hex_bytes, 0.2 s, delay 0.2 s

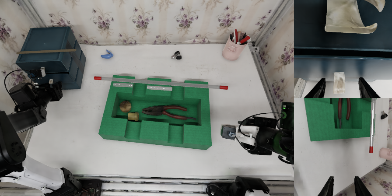R 277 545 172, -19 84 51, 14 -49 86, 32. L -454 657 429, -2 43 90, 100 -4 4, 50. Camera 748, -4 88 47, 100 4 0

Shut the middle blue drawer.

800800800800800800A317FB7FE8078078048036E4
